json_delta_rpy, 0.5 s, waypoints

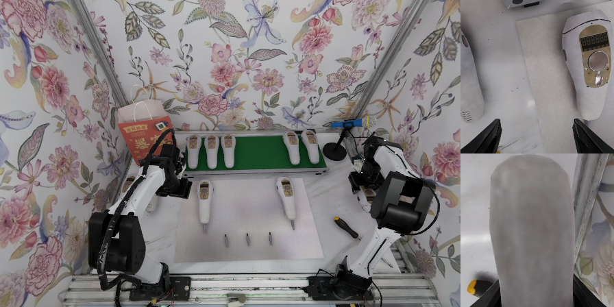R 328 -468 90, -8 -19 -98, 1 -98 19, 62. L 302 269 120, 19 -3 -98, -16 -99 0, 74. Camera -136 62 875, 64 1 -76, 0 -100 -1

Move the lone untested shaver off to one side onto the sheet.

{"right": {"position": {"x": 0.9, "y": -1.3, "z": 8.0}, "rotation": {"roll": -0.9, "pitch": -0.9, "yaw": 0.5}, "grip": 0.36}, "left": {"position": {"x": 0.2, "y": 1.0, "z": 0.3}, "rotation": {"roll": 0.1, "pitch": 0.1, "yaw": 0.1}, "grip": 0.80}}
